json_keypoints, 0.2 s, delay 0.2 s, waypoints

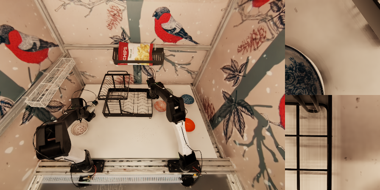R 526 -124 52, 36 2 -93, 0 -100 -2, 3. L 338 355 67, 49 -8 -87, -51 -84 -21, 39. Camera -139 -32 861, 65 -1 -76, 0 -100 1
{"right": {"points": [482.5, -125.7, 163.9, 525.5, -112.3, 52.1, 525.6, -135.2, 51.8]}, "left": {"points": [279.4, 364.0, 171.1, 323.5, 330.0, 60.8, 353.4, 379.2, 73.3]}}

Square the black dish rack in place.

{"right": {"points": [482.6, -122.5, 166.0, 524.6, -112.9, 53.5, 524.7, -132.9, 53.6]}, "left": {"points": [292.8, 364.0, 153.4, 338.7, 331.4, 43.3, 368.0, 381.9, 56.9]}}
